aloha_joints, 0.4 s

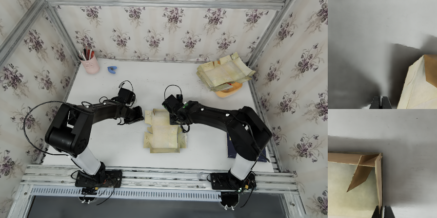R joints 45 106 65 -34 16 42, 296 -62 38, 40 0 -92, 3 -100 1, 2. L joints -19 98 47 -17 22 -33, 307 135 17, 23 -45 -86, 12 -87 49, 0. Camera -118 15 832, 51 0 -86, 2 -100 1
[-0.326, 1.709, 0.827, -0.301, 0.380, -0.578, 0.00, 0.784, 1.847, 1.142, -0.602, 0.280, 0.731, 0.03]

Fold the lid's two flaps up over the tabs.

[-0.374, 1.699, 0.836, -0.304, 0.365, -0.621, 0.00, 0.784, 1.847, 1.142, -0.602, 0.279, 0.730, 0.01]
